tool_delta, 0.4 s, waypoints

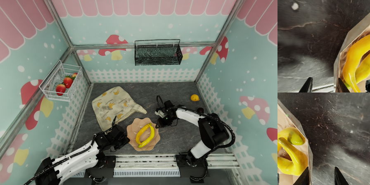R 145 848 355, -50 85 -13, 78 51 36, 36. L -94 848 244, 46 86 22, 77 -51 38, 35. Camera 903, -1 77 63, 100 1 0

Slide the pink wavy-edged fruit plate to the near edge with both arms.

R507486420504503498501 L502519420495500501501
